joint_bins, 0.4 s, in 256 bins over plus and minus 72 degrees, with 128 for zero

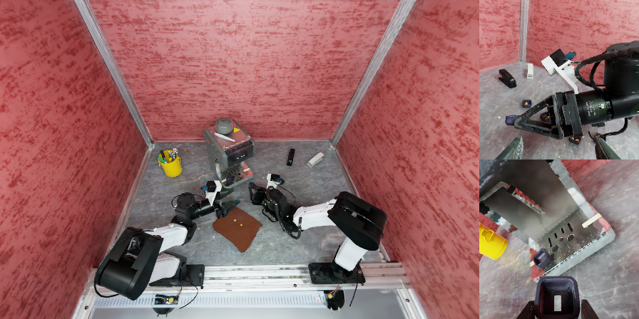R joints 50 99 35 43 21 46, 326 -2 115, 83 45 -33, 21 -80 -56, 30. L joints -18 72 11 62 48 -10, 238 91 196, 39 -92 0, -91 -39 16, 54. Camera -139 79 870, 64 -2 -77, -2 -100 1

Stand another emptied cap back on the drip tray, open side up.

125 152 144 137 133 88 51 127 128 128 129 127 127 145
